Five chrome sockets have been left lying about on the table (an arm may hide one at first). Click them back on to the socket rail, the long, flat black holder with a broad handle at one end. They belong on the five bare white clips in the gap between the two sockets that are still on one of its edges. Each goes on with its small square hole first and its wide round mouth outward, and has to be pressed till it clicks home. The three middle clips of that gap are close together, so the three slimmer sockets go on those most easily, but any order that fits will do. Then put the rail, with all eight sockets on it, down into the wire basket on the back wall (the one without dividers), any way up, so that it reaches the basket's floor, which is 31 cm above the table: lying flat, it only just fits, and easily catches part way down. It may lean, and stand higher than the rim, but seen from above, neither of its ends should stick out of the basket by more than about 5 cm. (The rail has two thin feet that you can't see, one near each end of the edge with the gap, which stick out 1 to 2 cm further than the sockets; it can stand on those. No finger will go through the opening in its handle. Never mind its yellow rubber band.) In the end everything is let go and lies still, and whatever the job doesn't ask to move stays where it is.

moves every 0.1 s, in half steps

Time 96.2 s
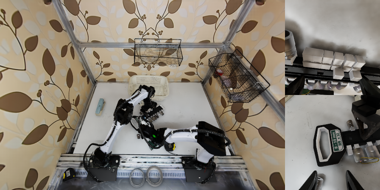C551 R498704332463567564591511540044 L516716369521595476569503573089

R520546441495542471500 L504534489495504503500
R541542459498534470500 L504534489495504503500
R551538469500532468500 L504534489495504503500
R553536474501528466500 L504534489495504503500
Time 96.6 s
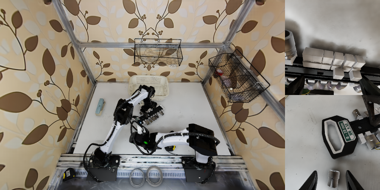C551 R492706325471569567595513528044 L516716369521595476569503573089

R547534474503524467500 L504534489495504503500
R548532472503520467500 L504534489495504503500
R554530476503518467500 L506534489495504503500
R556526483503516467500 L504534489495504503500
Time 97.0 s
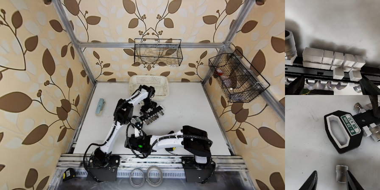C551 R488707321475570567597514522044 L516716369521595476569503573089

R556526485505514466500 L504534489495504503500
R556524485505514466500 L506534489495504503500
R554526484505512466500 L504534489495504503500
R557524488505510466500 L504534489495504503500
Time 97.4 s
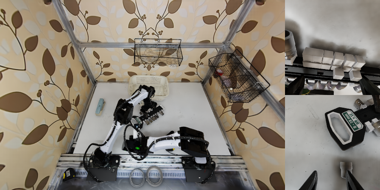C551 R486708319478570568597514518044 L516716369521595476569503573089

R562522491505508466500 L504534489495504503500
R565520496505508466500 L504534489495504503500
R564520498507506466500 L504534489495504503500
R564518498507506466500 L506534489495504503500
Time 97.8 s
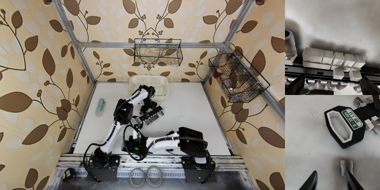C551 R486708319479570568598514516044 L516716369521595476569503573089

R564520498508504465500 L504534489495504503500
R560520497505504466500 L504534489495504503500
R554518497504502470500 L506534489495504503500
R545514498502502475500 L504534489495504503500
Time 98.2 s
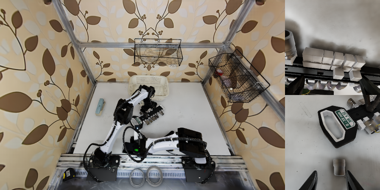C551 R490709318485570570599506515044 L516716369521595476569503573089

R537510498500500481500 L504534489495504503500
R528508497499500485500 L504534489495504503500
R522508497498500489500 L504534489495504503500
R516506497498500493500 L504534489495504503500
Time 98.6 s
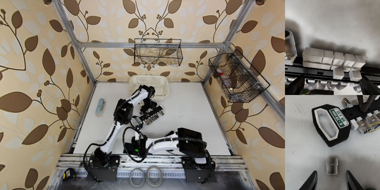C551 R493710318490570570599500514044 L516716369521595476569503573089

R509504499 L504534489495504503500
L504534489495504503500
L504534489495504503500
R496498499 L504534489495504503500
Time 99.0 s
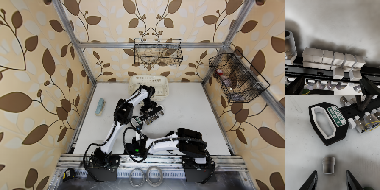C551 R494711318491571570599498514044 L516716369521595476569503573089

R496498499 L504534489495504503500
R496498499 L504534489495504503500
R496498499 L504534489495504503500
R496498499 L504534489495504503500
R496498499 L504534489495504503500
R496498499 L504534489495504503500
R496498499 L504534489495504503500
R492512497 L504534489495504503500
R491522495 L504534489495504503500
R491532495 L504534489495504503500
R495534496 L506534489495504503500
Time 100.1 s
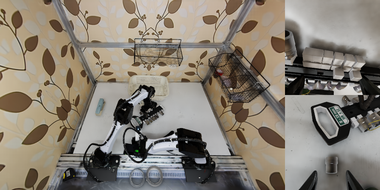C551 R493712318490570570599500514044 L516716369521595476569503573089

R499536497 L506534489495504503500
R499534497 L504534489495504503500
R498532499 L504534489495504503500
R500534500 L504534489495504503500
